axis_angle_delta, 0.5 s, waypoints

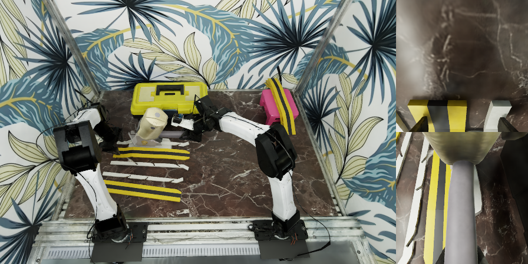R 370 75 108, 5 73 -68, 100 -7 0, 25. L 368 374 20, -1 -20 -98, 100 -6 0, 67. Camera -140 24 891, 56 -2 -83, -2 -100 1

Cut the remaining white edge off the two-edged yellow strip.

right position: -0.2 -11.5 2.7; rotation: 0.90 -0.40 0.19 5.6; gripper: 0.0
left position: -1.5 0.0 -2.6; rotation: 0.08 0.99 -0.06 4.0; gripper: 6.6
